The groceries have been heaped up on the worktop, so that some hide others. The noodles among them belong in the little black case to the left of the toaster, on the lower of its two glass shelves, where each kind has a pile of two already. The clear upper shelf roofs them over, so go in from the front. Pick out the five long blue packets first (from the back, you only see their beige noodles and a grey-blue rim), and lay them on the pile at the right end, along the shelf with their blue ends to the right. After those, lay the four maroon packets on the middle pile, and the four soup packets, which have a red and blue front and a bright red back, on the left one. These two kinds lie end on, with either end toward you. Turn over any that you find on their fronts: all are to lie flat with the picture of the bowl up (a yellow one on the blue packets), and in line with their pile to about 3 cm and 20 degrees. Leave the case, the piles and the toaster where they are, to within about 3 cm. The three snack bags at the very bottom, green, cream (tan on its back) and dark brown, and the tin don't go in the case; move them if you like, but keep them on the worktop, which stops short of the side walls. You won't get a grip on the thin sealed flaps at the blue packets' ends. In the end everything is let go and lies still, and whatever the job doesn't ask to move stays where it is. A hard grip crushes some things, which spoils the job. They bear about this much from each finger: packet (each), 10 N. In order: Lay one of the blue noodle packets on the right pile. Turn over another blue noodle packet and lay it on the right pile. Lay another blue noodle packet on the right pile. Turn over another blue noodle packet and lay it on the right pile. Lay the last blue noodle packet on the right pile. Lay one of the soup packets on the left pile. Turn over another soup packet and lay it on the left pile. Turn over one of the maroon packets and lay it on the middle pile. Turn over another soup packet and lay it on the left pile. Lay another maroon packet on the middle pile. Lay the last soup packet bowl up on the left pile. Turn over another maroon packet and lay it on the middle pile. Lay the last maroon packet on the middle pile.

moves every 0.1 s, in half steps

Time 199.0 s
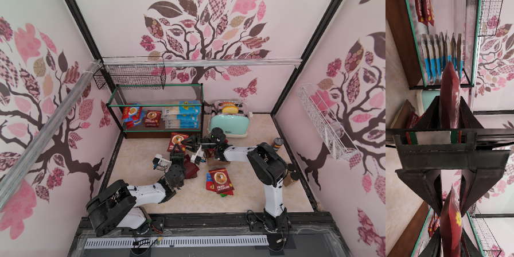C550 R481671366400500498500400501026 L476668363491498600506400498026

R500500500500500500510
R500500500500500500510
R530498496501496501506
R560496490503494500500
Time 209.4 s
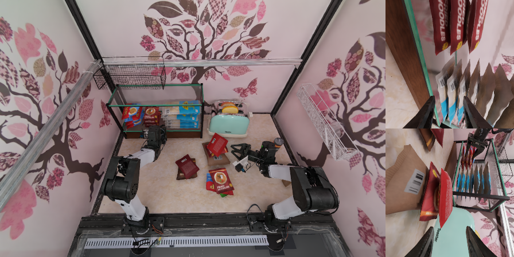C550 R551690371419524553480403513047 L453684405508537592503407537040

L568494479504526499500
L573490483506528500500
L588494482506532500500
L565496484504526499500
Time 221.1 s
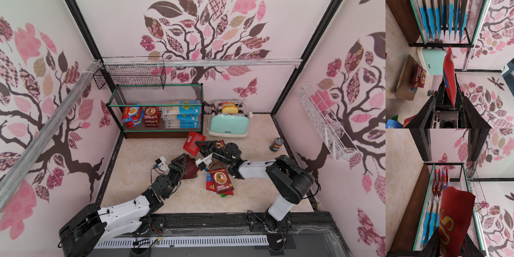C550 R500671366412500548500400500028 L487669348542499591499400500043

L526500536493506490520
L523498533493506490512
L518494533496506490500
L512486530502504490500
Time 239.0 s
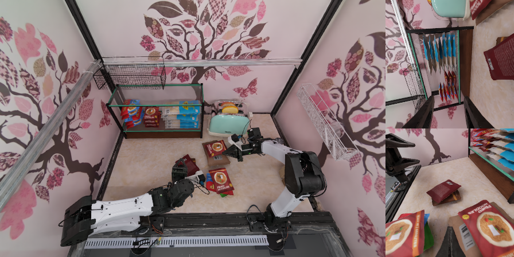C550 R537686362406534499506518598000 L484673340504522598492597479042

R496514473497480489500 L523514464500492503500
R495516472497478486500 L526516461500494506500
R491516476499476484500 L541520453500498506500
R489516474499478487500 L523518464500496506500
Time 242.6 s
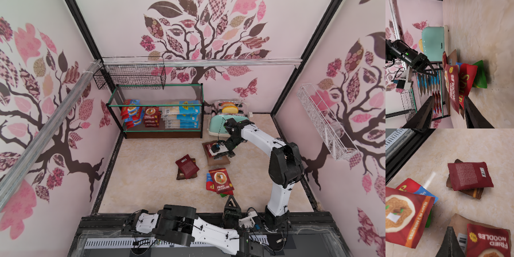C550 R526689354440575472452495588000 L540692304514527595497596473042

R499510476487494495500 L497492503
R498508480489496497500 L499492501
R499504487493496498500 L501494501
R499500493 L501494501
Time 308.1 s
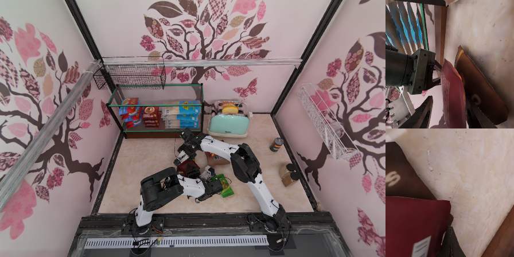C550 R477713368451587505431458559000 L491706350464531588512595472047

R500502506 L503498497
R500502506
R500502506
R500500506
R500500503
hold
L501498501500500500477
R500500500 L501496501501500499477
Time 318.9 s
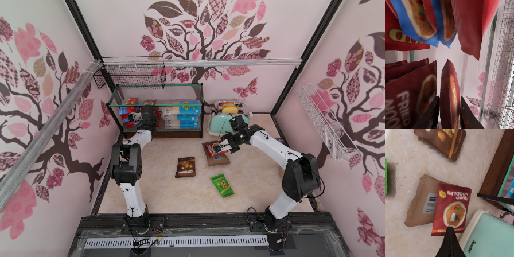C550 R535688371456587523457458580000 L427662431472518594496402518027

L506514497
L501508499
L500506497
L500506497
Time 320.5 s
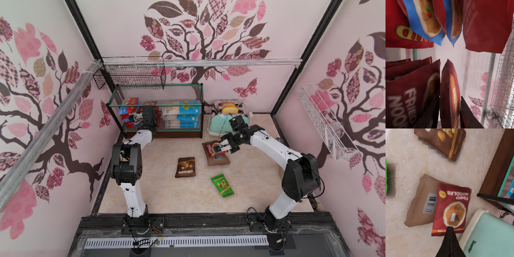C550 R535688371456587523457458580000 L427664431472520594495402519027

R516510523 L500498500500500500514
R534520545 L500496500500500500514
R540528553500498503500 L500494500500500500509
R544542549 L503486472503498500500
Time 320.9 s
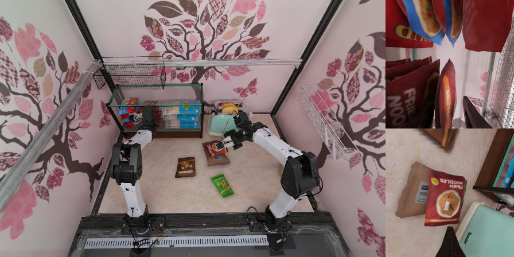C550 R541687378457586526459455580000 L427664431472519594495402519040

R539550538493494501500 L507476444506498500500
R539546535493494501500 L512466417508498500500
R526536527493494501500 L509462428508498500500
R528534523493494501500 L516466432507502499500
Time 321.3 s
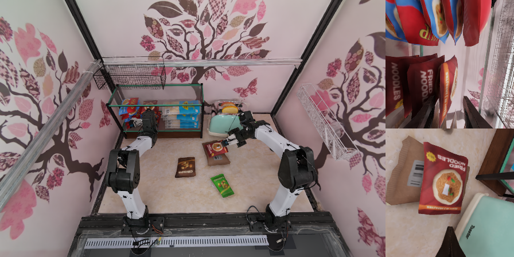C550 R548691384458587526458456579000 L430663421472518594496402518040

R529534522491494503500 L521472433504508499500
R536540523491496503500 L530484419500512497500
R531540515489496503500 L525476437501510499500
R514536500489496503500 L535474441501518499500
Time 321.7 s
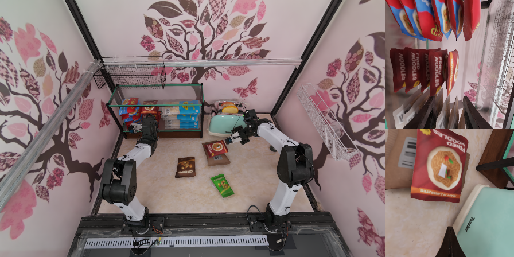C550 R553693389458587527458455579000 L433663410475519595497402519040

R499528493489496503500 L547480442500526497500
R495524489490496504500 L560490429494534497500
R495524489489496503500 L551488446496528498500
R495524489489498503500 L555486447497532500500
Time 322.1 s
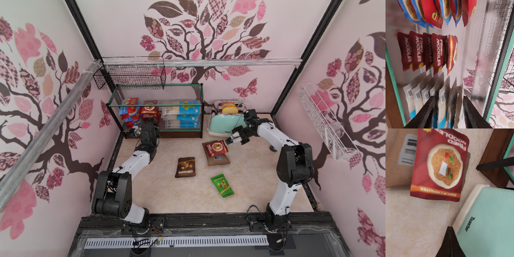C550 R554694390458587527457455578000 L441661401488519597497402519040

R495524489489498503500 L561496445496536501500
R496522490490498504500 L565502441493538501500
R497516491491498503500 L575496442499544501500
R497508494 L580492445504548502500
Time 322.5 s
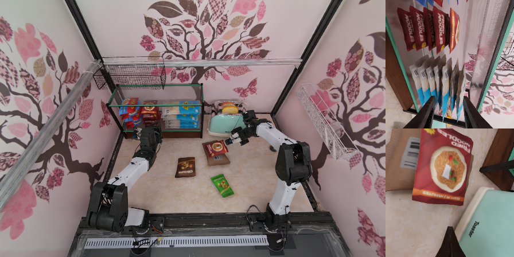C550 R553696389456587523457457580000 L450661393505520598500402520040

R500504497 L566496456504540502500
L570506463504542502500
L577510468504546502500
L564508472504540502500
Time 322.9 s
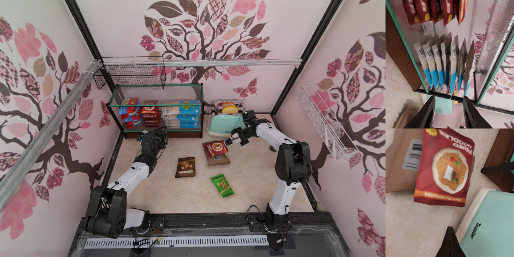C550 R553696388456587522457458580000 L460666388523522595504402521040

L569510470507542502500
L574514471507546502500
L561510474507538502500
L566520476504542502500
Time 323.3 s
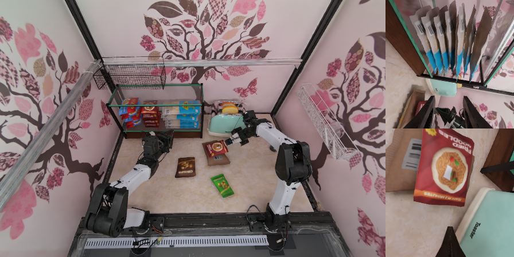C550 R553696388456587522457458580000 L468669384539521590507402520040

L571524473507546502500
L558520477504538502500
L566526476504542502500
L570522475507546502500
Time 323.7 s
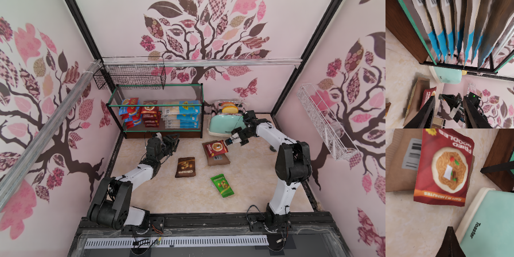C550 R553696388456587522457458580000 L478674381556521580511402518040

L558516480508538500500
L561526474506542500500
L564528475506544500500
L554522479506538500500
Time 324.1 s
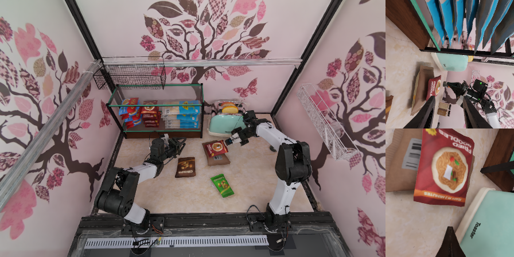C550 R553696388456587522457458580000 L485680379568522570514402516040

L560526476504540502500
L563520479507542499500
L554512484507536499500
L554510487507536499500
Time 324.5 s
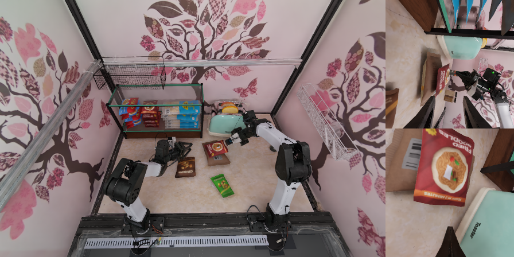C550 R553696388456587522457458580000 L494690375579525555519403517040

L548500490510534499500
L550500491511534497500
L543504490509530497500
L536502491507526499500
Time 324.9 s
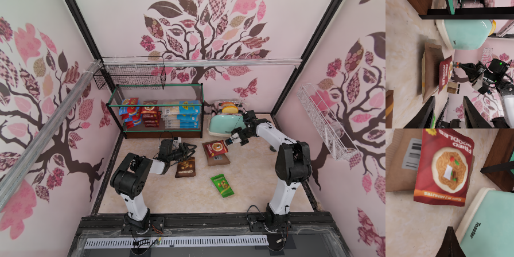C550 R553696388456587522457458580000 L500693374586525545521403514040

L530496494509522497500
L526492498509518497500
L523496498507516499500
L523496498507516499500
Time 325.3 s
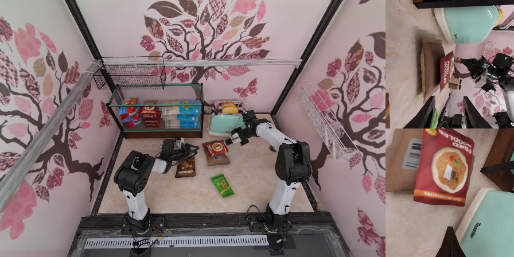C550 R553696388456587522457458580000 L503695373589524539521403512040

L523496498507516499500
L521496499504516499500
L516494499504512499500
L511490500504510499500
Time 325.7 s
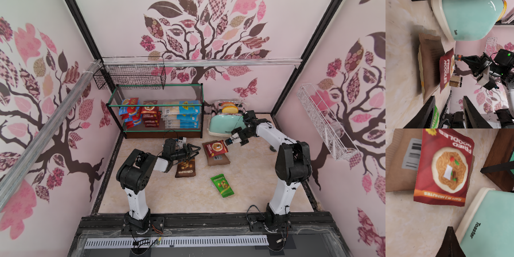C550 R553696388456587522457458580000 L506695373590524536522403510040

L507492499504508499500
L506492500501506499500
L506492500501506499500
L507492502501506499500
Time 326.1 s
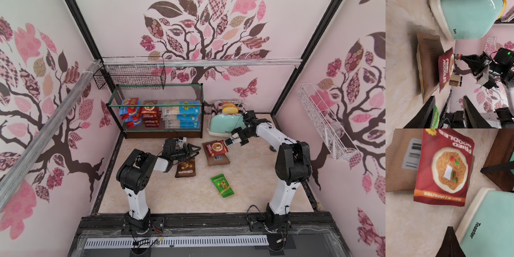C550 R553696388456587522457458580000 L506695373591523535522403508040

L504494502
hold
L500504497
L499506499
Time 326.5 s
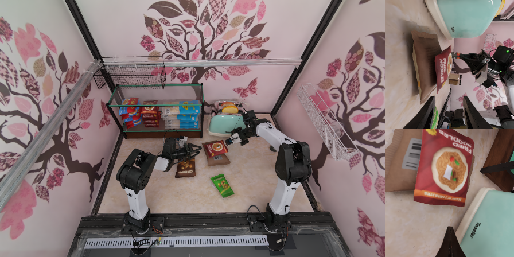C550 R553696388456587522457458580000 L507694373592523533521403507040

hold
hold
hold
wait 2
R496526504504500499500 L504512510504496499508
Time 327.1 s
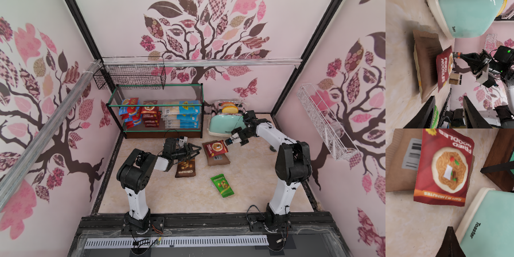C550 R553696389456587522457458580000 L507695373592523532521403508041

R491552508507500499500 L509524519506494497508
R489570497501500499500 L524532522504494499500
R489576488494500500500 L536524523504494499500
R478548488 L549506525501494499500
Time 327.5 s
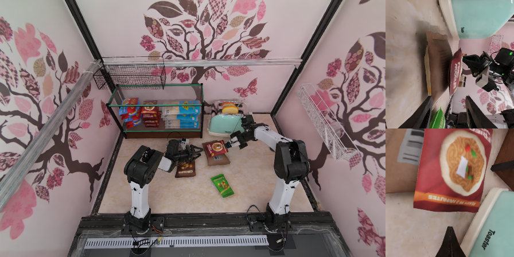C550 R553706388457588522457459580000 L510702374591525532523403509047

R466524488 L552498525499494499500
R462508486 L550494527499494499500
R466506485 L543498522497494500500
R478506485 L536504518494492500500
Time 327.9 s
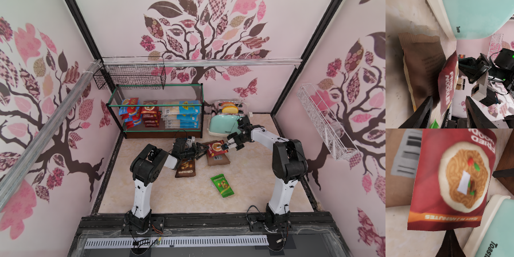C550 R549707387456587521456458580000 L519701378592523533522403507047

R486504488 L528504512494494500500
R489502488 L522502509496496498500
R489502488 L518500507
R488502487 L520498506
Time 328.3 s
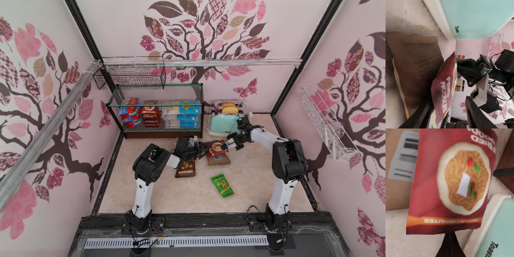C550 R549708388457587522457458580000 L522700379592523533522403507047

R488502487 L521498505497498497500
R488502484 L524496505
R488500484 L525496503500500497500
R488496487 L518494502
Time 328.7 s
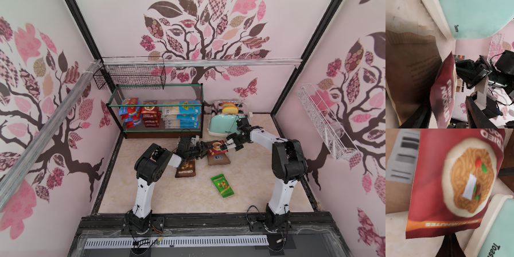C550 R548709387457588523457459580000 L525700379592523532522403507047

R490494490 L508496503
R496490496 L504496504
R501490499 L504496504
R500490500 L504494504
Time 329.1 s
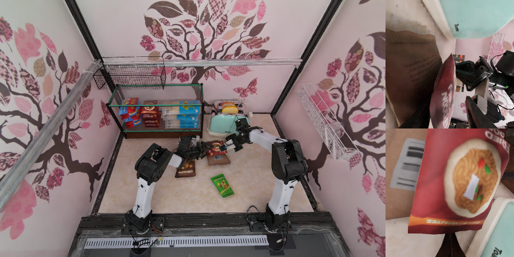C550 R547709386457588521457459581000 L525700379592523532522403507047

R501492501 L504494504
R501494504 L503494503
R501496504 L503496503
R501498504 L501496501
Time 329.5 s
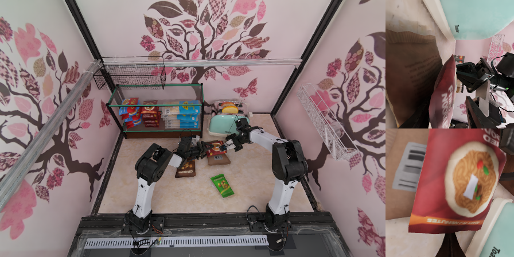C550 R547708386456587521457459580000 L525700380592523533521403509047

R503498503 L503496500
R501498504 L503496500
R501498504 L503496500
L500496500
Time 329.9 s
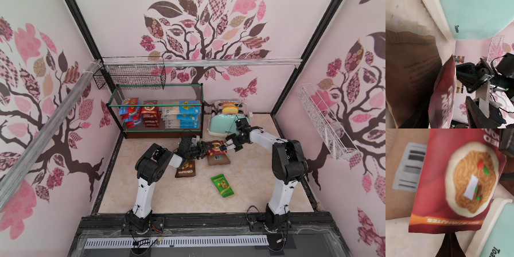C550 R547708386456587521457459580000 L525700380592523533521403509047

L500496500
hold
hold
hold
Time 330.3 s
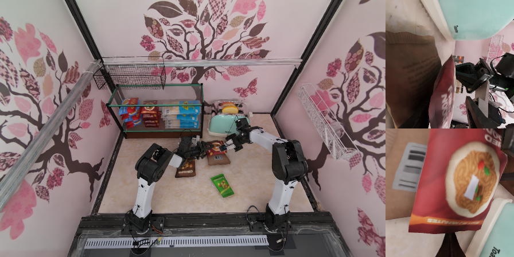C550 R547708386456587521457459580000 L526700380592522533521403508047

R501500501 L500498500500500500477
R500500500 L500498500500500500477
R528490495497504500500 L499498501500500500487
R555482488496508501500
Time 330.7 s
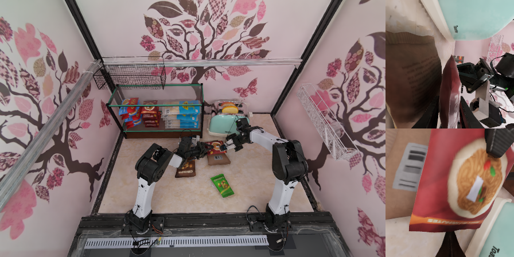C550 R548707386456587522458459581000 L526700380592522533521402508027

R581474486494510500500
R571480485496508498500
R557488476494512497500 L479480492501496499500
R547492471496518496500 L457460483501492499500
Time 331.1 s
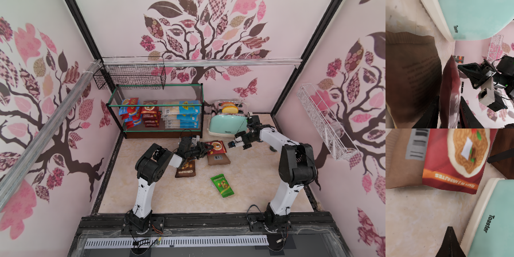C550 R559701386456586526465457583000 L525700379592523533521403508027

R552490470499526496500 L438442473504490499500
R544492480499524496500 L447436482507490496500
R536502491497518494500 L435442484510488496500
R521514496494512494500 L424466476506486497500
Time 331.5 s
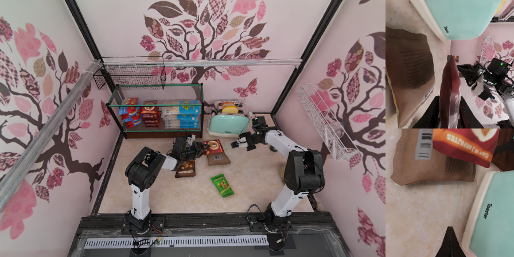C550 R563697383458585530472456585000 L518692375591520537519402507027

R516524496493508493500 L413482464504486499500
R516522496493508493500 L409478465506484497500
R516522496493506493500 L412472468509484497500
R516522496493506493500 L412472466509484497500
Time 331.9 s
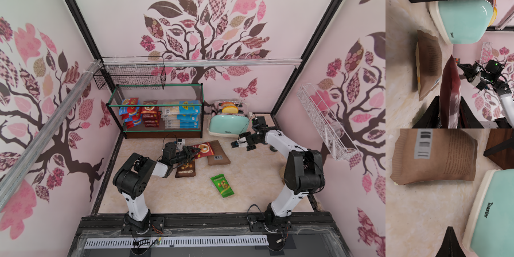C550 R563697383459586530473457586000 L504692370587522545519402510027

R513522496494504494500 L410476470507480499500
R511520495496504496500 L407480472504478499500
R507518496 L407484475501476501500
R503512500 L406482485500470500500
